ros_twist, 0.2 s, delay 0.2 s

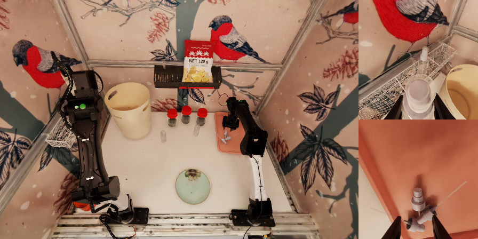R 512 -266 70, 7 -2 -100, -29 -96 0, 39. L 329 472 488, 61 68 -40, 74 -67 -2, 36. Camera -153 78 916, 66 -1 -75, 1 -100 3

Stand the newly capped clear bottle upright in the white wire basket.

right_twist: {linear: {x: 0.000, y: 0.000, z: 0.000}, angular: {x: 0.00, y: 0.00, z: 0.00}}
right_gripper: {position: 0.040}
left_twist: {linear: {x: 0.070, y: 0.133, z: -0.008}, angular: {x: 0.02, y: -0.03, z: 0.10}}
left_gripper: {position: 0.014}
